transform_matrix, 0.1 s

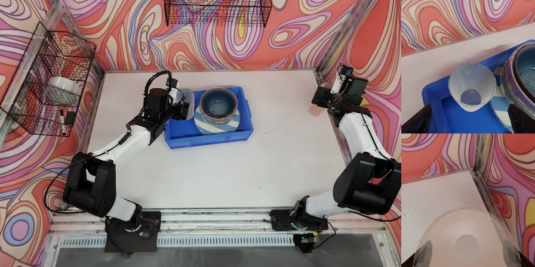R 426 -439 201, 76 -24 -60, -29 -96 0, 78. L 425 143 178, 81 -30 -50, -35 -94 0, 89. Camera -113 47 896, 48 1 -88, -1 -100 -1
right matrix: 0.574 -0.294 0.764 0.426 -0.173 -0.956 -0.238 -0.439 0.800 0.004 -0.599 0.201; gripper: 0.078
left matrix: 0.467 -0.353 0.811 0.425 -0.177 -0.936 -0.305 0.143 0.866 -0.002 -0.500 0.178; gripper: 0.089

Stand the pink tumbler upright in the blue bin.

right matrix: 0.587 -0.253 0.769 0.419 -0.149 -0.968 -0.204 -0.413 0.796 0.005 -0.606 0.232; gripper: 0.055
left matrix: 0.508 -0.314 0.802 0.414 -0.167 -0.949 -0.266 0.161 0.845 0.002 -0.535 0.185; gripper: 0.090
